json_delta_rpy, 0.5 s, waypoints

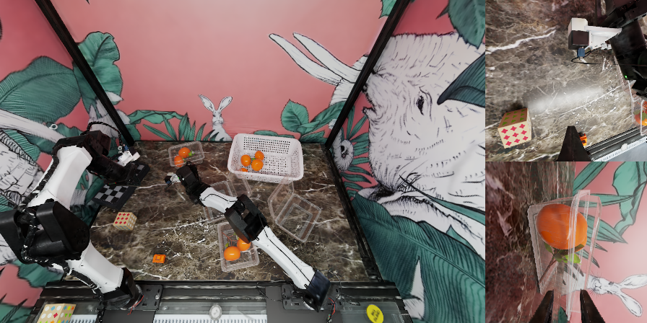R 531 194 55, 92 28 -27, 25 9 96, 26. L 340 331 188, 14 -33 -93, -6 -95 32, 0. Camera -52 -59 798, 64 -1 -77, 0 -100 1

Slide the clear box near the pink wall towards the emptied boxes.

{"right": {"position": {"x": 22.8, "y": -16.5, "z": -2.0}, "rotation": {"roll": -0.1, "pitch": -0.8, "yaw": 1.6}, "grip": 0.27}, "left": {"position": {"x": 0.1, "y": -0.1, "z": 0.1}}}
